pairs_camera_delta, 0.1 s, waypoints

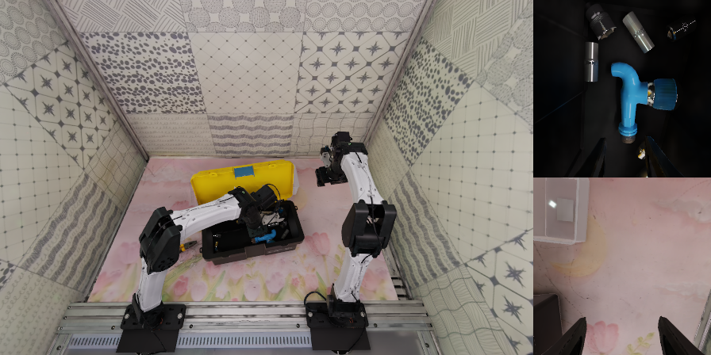R 242 20 892, -5 41 91, 98 -14 12, 66. L -26 207 864, 18 56 81, 31 75 -59, 36. Camera 884, 0 -63 -77

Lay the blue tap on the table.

R: rotation rx=-0.3 ry=+0.2 rz=-0.1 grip=+1 | L: position x=+5 y=+16 z=+19 rotation rx=-0.6 ry=-0.3 rz=+0.6 grip=+1
